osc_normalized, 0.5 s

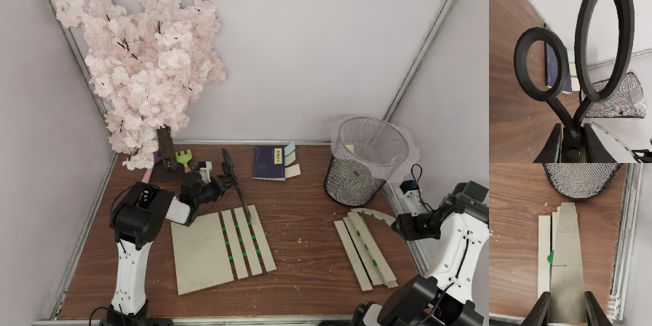R 233 -428 202, 44 9 -89, 18 -98 -1, 32. L 473 53 86, 63 -75 -20, -11 -34 94, 22. Camera -148 24 888, 66 -1 -75, 0 -100 2

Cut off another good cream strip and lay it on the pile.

[-0.229, -0.056, -0.330, -0.007, 0.002, -0.001, 1.00, 0.002, -0.001, -0.002, 0.046, -0.056, -0.009, 1.00]
